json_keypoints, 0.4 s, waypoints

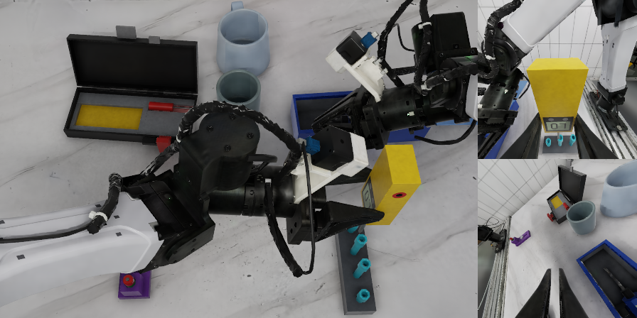R 381 -119 120, 9 86 -51, 81 -36 -46, 10. L 228 -143 210, 1 -99 -15, -100 -1 2, 44. Camera 10 -4 703, 47 1 -88, 0 -100 -1
{"right": {"points": [370.5, -221.3, 180.7, 369.1, -113.2, 126.5, 393.4, -124.1, 112.6]}, "left": {"points": [227.2, -24.6, 228.0, 196.2, -143.5, 210.3, 260.2, -142.9, 209.3]}}

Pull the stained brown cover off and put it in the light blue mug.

{"right": {"points": [371.4, -221.6, 180.8, 370.1, -113.8, 126.2, 393.9, -124.5, 112.4]}, "left": {"points": [222.8, -30.4, 217.9, 194.7, -149.3, 201.0, 251.7, -149.0, 200.1]}}
